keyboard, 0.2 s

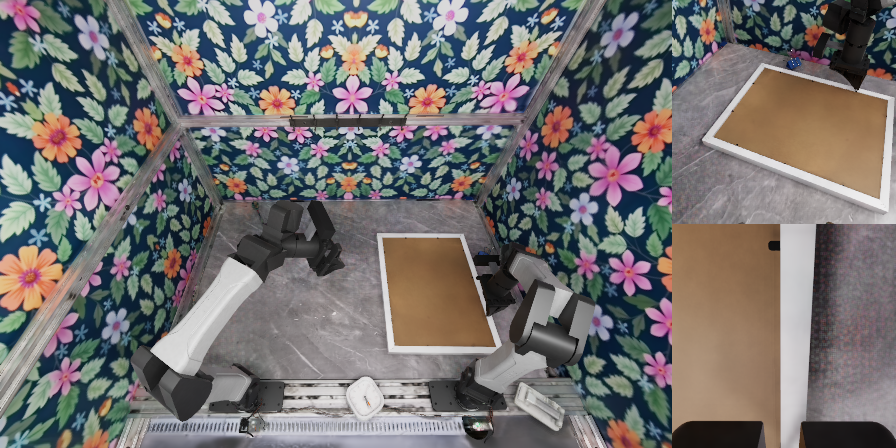R 475 859 321, 1 100 0, 100 -1 -1, 0. L -7 610 378, 82 49 31, 36 -2 -93, 58. Camera 903, -1 78 63, 100 1 0

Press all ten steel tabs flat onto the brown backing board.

R> a7 f6 s3 k1 j2 L> x1
